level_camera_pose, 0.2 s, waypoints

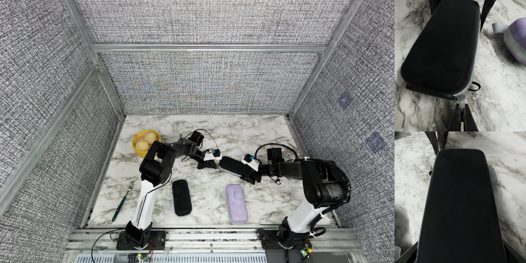R 249 866 440, -71 64 29, 40 4 91, 82. L 94 866 466, 77 60 -21, -21 -6 -97, 4. Camera 887, 0 77 64, 100 0 0
R562716360429564529540504591082 L524716367577560479479494403004

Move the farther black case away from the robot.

R559715358422562504508503600071 L518714367573559467460498408000
